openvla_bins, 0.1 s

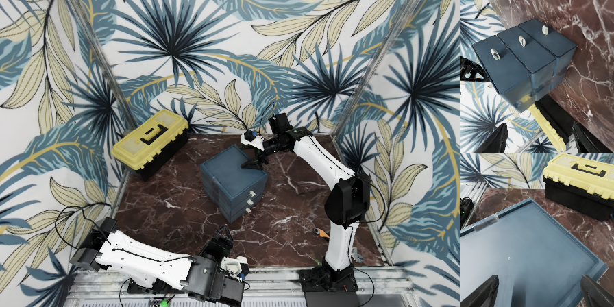R 52 13 817, -86 33 39, -2 -79 62, 88. L -35 263 673, 18 -36 92, -48 78 40, 66. Camera 894, 1 -63 -78

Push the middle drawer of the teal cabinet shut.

128 126 125 130 126 129 255 128 128 128 128 128 128 191
